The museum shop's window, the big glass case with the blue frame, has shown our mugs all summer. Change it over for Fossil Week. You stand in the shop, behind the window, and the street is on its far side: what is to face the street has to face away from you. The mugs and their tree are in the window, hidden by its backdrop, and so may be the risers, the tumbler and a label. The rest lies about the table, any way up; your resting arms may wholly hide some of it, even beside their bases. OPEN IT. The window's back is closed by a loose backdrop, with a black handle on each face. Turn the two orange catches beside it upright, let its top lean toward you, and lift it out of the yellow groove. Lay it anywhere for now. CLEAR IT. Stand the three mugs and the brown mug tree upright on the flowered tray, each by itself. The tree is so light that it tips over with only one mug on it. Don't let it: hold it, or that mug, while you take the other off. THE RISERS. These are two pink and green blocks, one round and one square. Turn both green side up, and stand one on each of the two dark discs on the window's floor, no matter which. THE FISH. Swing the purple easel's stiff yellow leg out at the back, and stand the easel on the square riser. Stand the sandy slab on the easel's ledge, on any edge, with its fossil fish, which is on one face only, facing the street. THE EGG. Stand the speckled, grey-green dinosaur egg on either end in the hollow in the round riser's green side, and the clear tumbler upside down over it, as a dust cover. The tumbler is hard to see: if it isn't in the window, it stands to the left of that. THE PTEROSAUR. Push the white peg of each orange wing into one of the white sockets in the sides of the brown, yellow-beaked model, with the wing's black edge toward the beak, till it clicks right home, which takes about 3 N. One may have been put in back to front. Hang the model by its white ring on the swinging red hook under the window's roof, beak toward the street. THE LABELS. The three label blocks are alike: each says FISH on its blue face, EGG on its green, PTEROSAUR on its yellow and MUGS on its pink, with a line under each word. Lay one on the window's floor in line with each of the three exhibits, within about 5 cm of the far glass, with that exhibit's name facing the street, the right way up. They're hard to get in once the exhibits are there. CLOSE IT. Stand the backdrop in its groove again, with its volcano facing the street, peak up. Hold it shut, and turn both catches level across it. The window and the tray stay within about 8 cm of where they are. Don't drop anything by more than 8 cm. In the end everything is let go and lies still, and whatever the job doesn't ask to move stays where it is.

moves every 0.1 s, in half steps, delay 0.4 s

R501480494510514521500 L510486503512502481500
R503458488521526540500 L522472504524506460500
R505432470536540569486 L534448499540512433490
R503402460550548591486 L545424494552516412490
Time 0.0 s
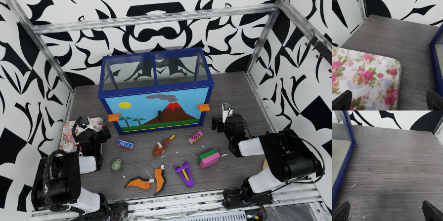C556 R566704377498545589599488508095 L404704360471541586594494535094

R500388452559546610477 L555402487555522398479
R500384450562544620483 L566392484554532390484
R490388451559534630476 L571386474548542388475
R482388452557524633484 L575386464542550387482
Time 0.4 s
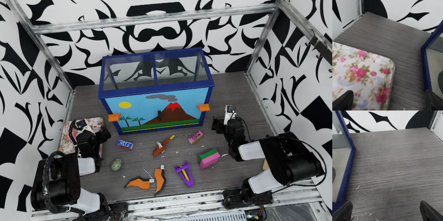C556 R566700371501537593599511495082 L406701359481537591589467532086

R463396461548510637492 L584394457527562394488
R449406467540500638500 L593398452517572399500
R430428478525490625500 L594424456501572416500
R419448485516482612500 L592450458490572429500
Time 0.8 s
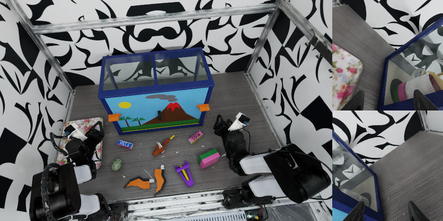C556 R561686363502512599577564491051 L413688356507516598559419509054

R428464496507484581500 L573472468488556451500
R442474499505488559500 L548482478489540467500
R470474499505496537500 L527486488495524484500
R488482501502500522500 L514484495501514492500
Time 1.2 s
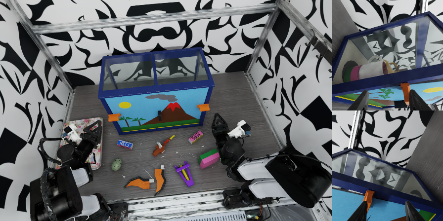C556 R549676358493497600527596505051 L425677351540501592516401494051

R498486504503502512500 L506486499502508498500
R500486504503502508500 L502486502
R498486504503502506500 L500488502
R498488504 L498488504
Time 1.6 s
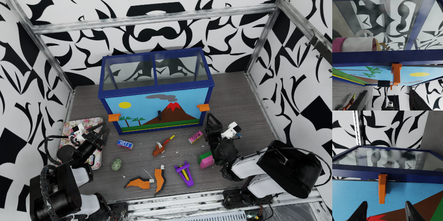C556 R542674358488494599505600507051 L431676348554499584500400498051

R498492504 L498490502
R498496502 L498494502
hold
hold
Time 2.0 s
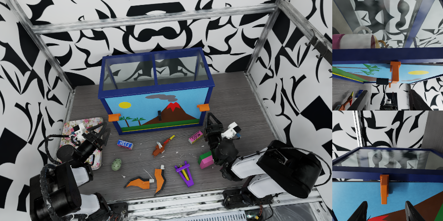C556 R542673358489493599502600507051 L431675348555498583500400498051

hold
hold
hold
R499500508 L505498506
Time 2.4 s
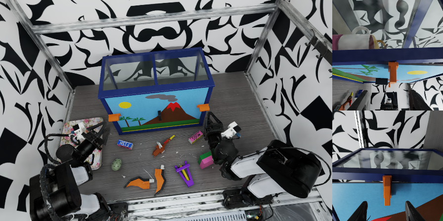C556 R542673358489492599501600508051 L431675348555498583500400497051

R498500518498500498500 L511496513502498500500
R497500532 L518496524504498502500
R496504542499498494500 L523496534
R494512546497496492500 L523498538504494502500
R490514543495494492500 L519504540502492502500
R489508533497494494500 L511512533500492502500
R490508525497494494500 L506510527500492502500
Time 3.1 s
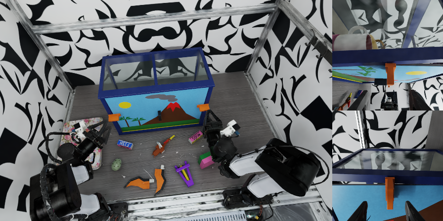C556 R542671362491491599501600509051 L434673350557496582501400495051

R495512514497494494500 L500512520498492502500
R497512508497496494500 L499512512498494502500
R500510504496496496460 L497514508498496502460
R500510504496498496460 L497512508498496502460
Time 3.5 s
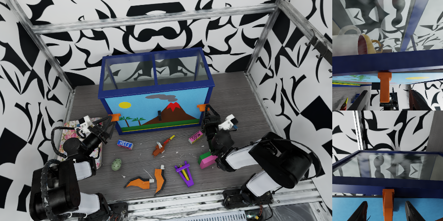C556 R541672368490492599502600509051 L437672354556495582502400493051

R500510504496498496469 L499512506498496502469
R500508504496498496489 L499506506502496502488
R500506502496498496491 L499504506502496502491
R500506502498498496491 L499504506502498500491
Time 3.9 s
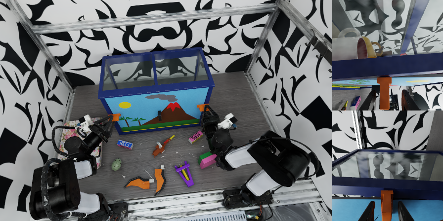C556 R540672368489492599502600508012 L437673355555496583501400495012

R500506502498498496491 L499504506500498500491
R500506502500500474491 L498518504495496512491
R502506502502502450491 L498534504488496523491
R502508502507504418491 L496542500484494541491
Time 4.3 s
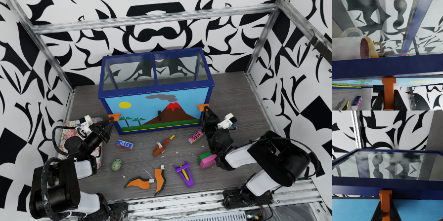C556 R540672368489493599503600508010 L437673355555497583502400495010

R504510502509506396491 L496550498481494555491
R504510502510508380491 L490554495478492570491
R506510503513508375491 L487558491477492582491
R508510503513510371491 L479556492477488600491
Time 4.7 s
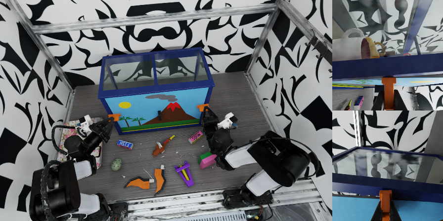C556 R540673368489493599519598509010 L437673355555501583509401495010

R508510503513510369491 L471552491476486616491
R510508503513510371491 L462544493477484626491
R512508503513510373491 L456536496478482633491
R512506503512508385491 L456528498481480631491
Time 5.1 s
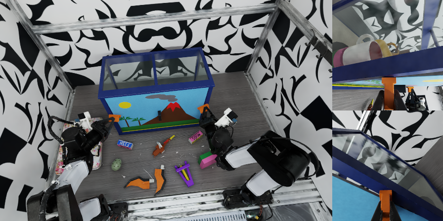C556 R540673368488494599569572512010 L437675355549523584544410500010

R512506503511508397491 L456518498483480629491
R512504503507506422491 L460514501486482615491
R512504503505504444491 L466510503489484601491
R510504503503504466491 L475508506492488574491
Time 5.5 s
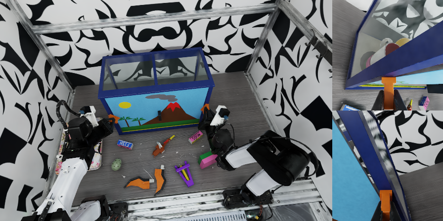C556 R541674369488494599597520512010 L435676355522551583587451507010

R510504503502502480491 L489508507494492550491
R510504503499502488491 L491508507495496536491
R508504503499502494491 L489506507497500534491
R508504503 L491504507497504534490
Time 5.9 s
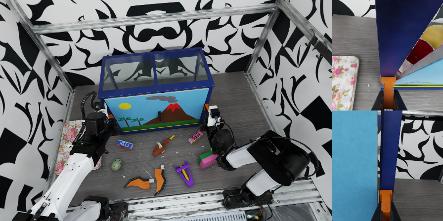C556 R541674369489495599599488511010 L433677355491558581599498512010

R508504503 L491504507495504534490
R508504503 L491508507495504534490
R508504503 L491506507495504534490
R508504503 L491504507495504534490
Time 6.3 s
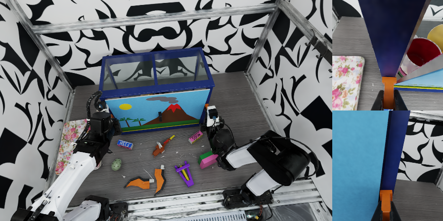C556 R541674369489495599598484510010 L433677355488558580599499516011

R508504503 L491504507495504534490
R508504503 L491504507495506534490
R508504503 L491504507497506534490
R508504503 L491504507495506534490
R508504503 L491506507495506534490
R508504503 L491506507495506534490
R508504503498500498531 L491504507495506534530
R508504503498500498531 L491506507495506534530
R508502503500502498522 L495506508495506530522
R498496496 L510508503494512518500
R498494496 L516510503495512512500
R500494496 L518510504495514508500
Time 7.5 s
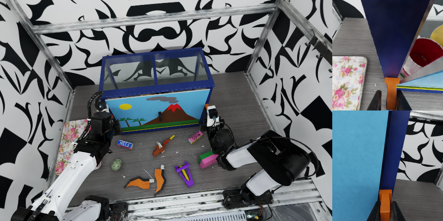C556 R542675370489496599598483510039 L430677355480557580598507519038

R506496474 L518500479491512509500
R508498453 L520490454489510509500
R510504429 L526472434491510509500
R513498419 L529456424494510505500
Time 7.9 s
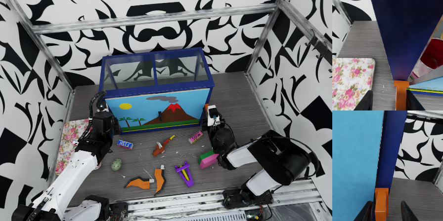C556 R542675370489496599598482510040 L429676355477556579597511521040

R528496432502510502500 L539460441502508502500
R541496447500514502500 L534474455506498503500
R570486480498528500500 L546500476510494501500
R586490503492536495500 L549512490514490499500
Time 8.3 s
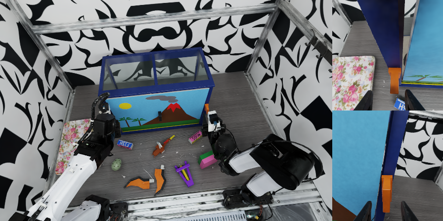C556 R542677360486497599597481513040 L435672349481557580598514513040

R603484517491544493500 L560518499520486498505
R613482520489548491500 L570522500524484496505
R589476516492538495500 L599522497537484491507
R565478510494528497500 L619520492547482486505
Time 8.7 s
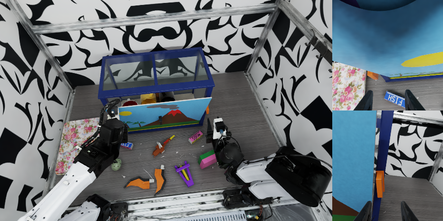C556 R548672354494493600599484505040 L446668345486552584598517506040

R534496505492514495500 L626522481550482476500
R516504503492508495500 L623518471553482464500
R506504503494504497500 L597508474548482458500
R504502504 L578506479540484455500
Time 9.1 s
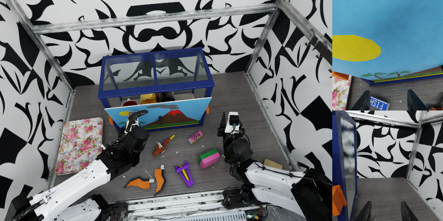C556 R564665357515492599598485484040 L466673343489541590598519504048

R506496503 L532506521527484464500
R506494503 L501506558516486475500
R506494503 L475506574507486485500
R504494500 L472510570503490492500
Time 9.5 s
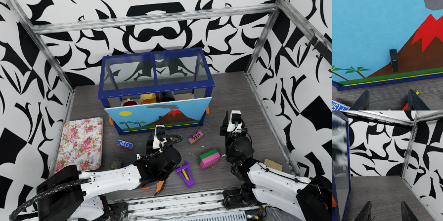C556 R565667357516495599597482483040 L490680338494524597600508504048

R502496500 L488508541
L500504520
L503502508
L502502504
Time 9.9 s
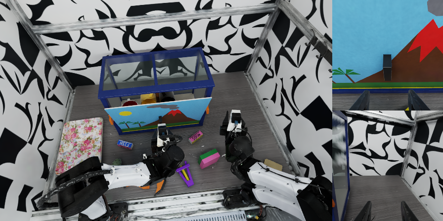C556 R566666357517495598597482482040 L488682347488519597599500512048

L500504504
L498506504
L498506502
L498504502
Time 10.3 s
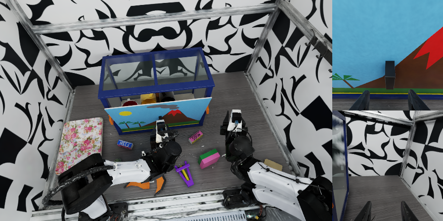C556 R566666357518495598597482481040 L488682349488518598599500512048

L496504502
L496504502
L496502502
hold
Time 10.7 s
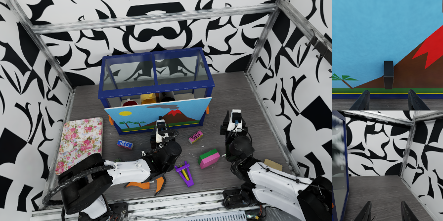C556 R566666357518495598597483481040 L489682349489519598599499511048

hold
hold
L499502506
L499504514
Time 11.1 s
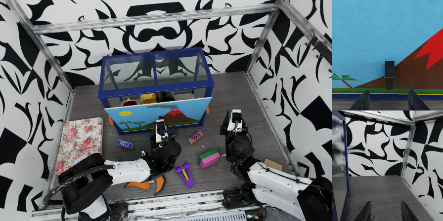C556 R566666357518495598597483481040 L488682350489519598599498512048

L498504528
L499502538500502502500
L503496540
L505494539502506502500
L508492529504506502500
L508492523504506500500
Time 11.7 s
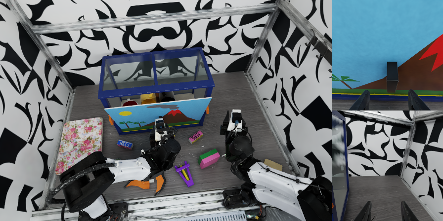C556 R566666357518495598597483481040 L487684353487520597599499513048

L509492513
L509490507
L508488505
L506490503
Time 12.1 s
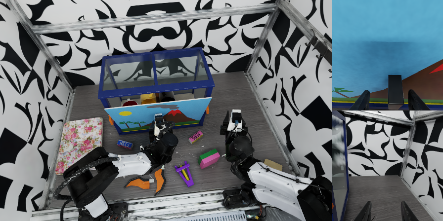C556 R566666357518495598597483481040 L486685358488520597599500513048

L506490503
L504492502
L502496502
hold
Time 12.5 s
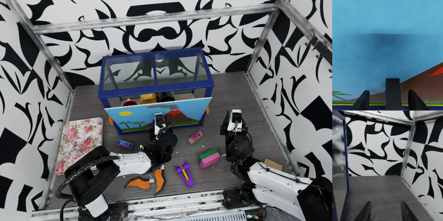C556 R566666357518495598597483481040 L487684359489520597599499511048

hold
hold
hold
L500502500498500502460
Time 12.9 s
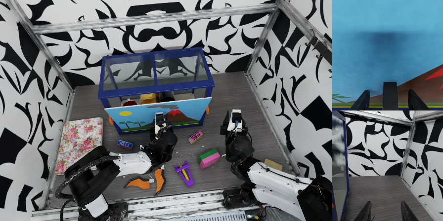C556 R566666357518495598597483481040 L487683359490519598599499511048

L500500500498500502460
L500500500498500502472
L496502498500498502487
L498502498500498502487
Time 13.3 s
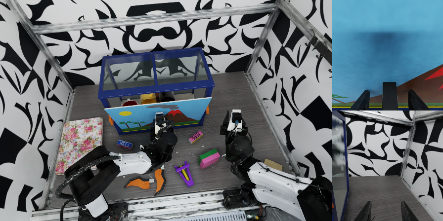C556 R566666357518495598597483481040 L488683359490519598599499511029

L498502498500498500487
L499484494498500502490
L499464488
L498448478498498504490
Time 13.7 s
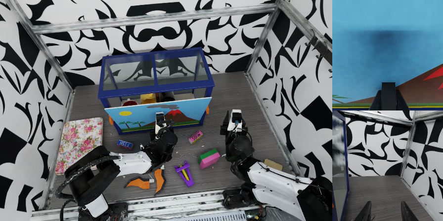C556 R566666357518495598597483481040 L488683359490519598599499510014

L492432471
L496432449
L498440432
L494438427506494501490
L488428433512490497490
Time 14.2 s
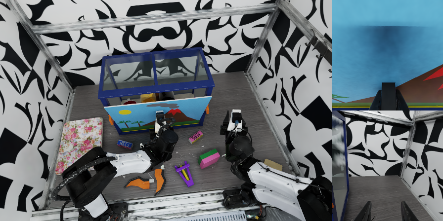C556 R566666357518495598597483481040 L487680359489521597599501511014

L483400422518488498490
L478374408524488498490
L481348398522498506490
L478332402519506514490
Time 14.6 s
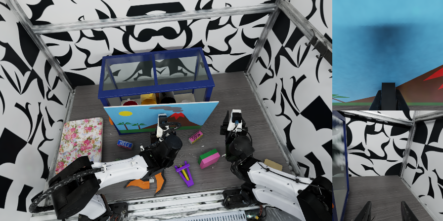C556 R566666357518495598597483481040 L490673348492521597600506507014

L487344419510522525490
L494370433503536534490
L513416445495552536490
L535448445491568535490
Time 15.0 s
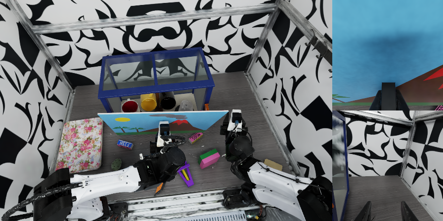C556 R566666357518495598597483481040 L492655333496513599600508503014

L553476442487578529490
L564488439488584523490
R477510506488486481500 L566494433486586517490
R455520512475472462500 L568494430487588511490
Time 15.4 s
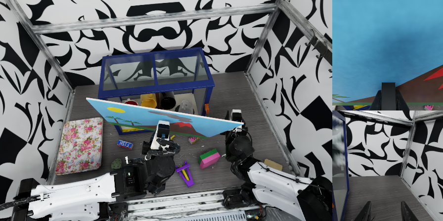C556 R566666357518495598597483481040 L492637324515513598596521482014

R429520508465450439500 L567494427486588505490
R414524501458434424500 L562494429484586501490
R406524478455418418500 L556494431484582497490
R399530459451408415500 L552490432483580492490
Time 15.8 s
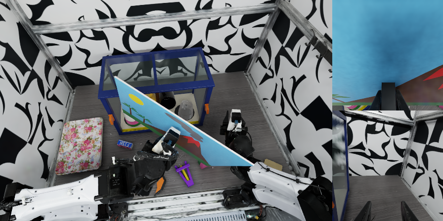C556 R564666358514497599596478485040 L501640316549527583577531444014

R400528429451396419500 L541482441485568489490
R402530405450390425500 L532476451487558485490
R410522376451384440500 L525468462491544483490
R414516352450380451500 L521464472495534484490
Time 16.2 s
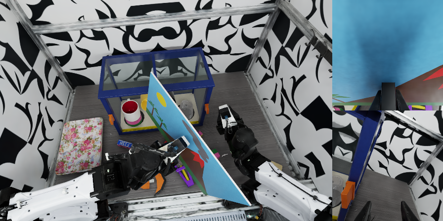C556 R553660358484510598584449519040 L508647309572541556550526417014

R424504331446380469500 L518462477501524484490
R432494317441380483500 L516458483503516484490
R442494312432386498500 L513454487506512482490
R450488309423392511500 L513452491506508482490
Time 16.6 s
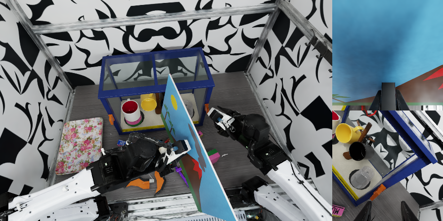C556 R541652346446534577545435561040 L510650306581546537532518407014

R461482326422410521500 L510452495508506483490
R469468345423426527500 L510452497508504483490
R482466384437450527500 L510454497507504485490
R489466417452466522500 L508460499507502485490
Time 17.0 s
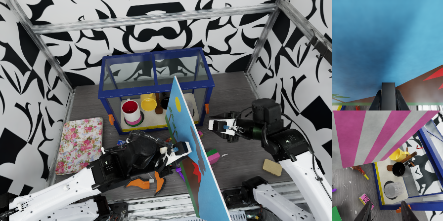C556 R532645326420551530501450587040 L511650304582547532528517405014

R495476441469480515500 L504470498505502488490
R500482456477488512500 L500482498503502492490
R501490466483492509500 L498492498
R500492472485494507500
